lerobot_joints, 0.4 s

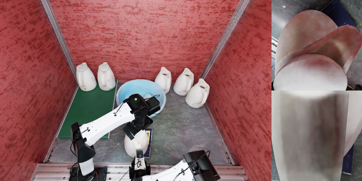R joints 104 112 78 -72 54 109, 57 28 113, 83 4 -56, 6 -100 1, 23. L joints -59 101 109 -95 0 -98, 161 29 231, 3 -4 -100, 62 -79 5, 89. Camera -125 66 867, 67 -3 -74, -2 -100 3
{"right_j1.pos": 104.1, "right_j2.pos": 112.0, "right_j3.pos": 78.0, "right_j4.pos": -71.9, "right_j5.pos": 54.0, "right_j6.pos": 108.9, "right_grip.pos": 26, "left_j1.pos": -58.7, "left_j2.pos": 101.3, "left_j3.pos": 109.4, "left_j4.pos": -94.8, "left_j5.pos": 0.2, "left_j6.pos": -97.5, "left_grip.pos": 98}

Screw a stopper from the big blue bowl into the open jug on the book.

{"right_j1.pos": 104.1, "right_j2.pos": 112.0, "right_j3.pos": 78.0, "right_j4.pos": -71.9, "right_j5.pos": 54.0, "right_j6.pos": 108.9, "right_grip.pos": 0, "left_j1.pos": -58.7, "left_j2.pos": 101.4, "left_j3.pos": 108.2, "left_j4.pos": -95.0, "left_j5.pos": 0.1, "left_j6.pos": -97.6, "left_grip.pos": 100}
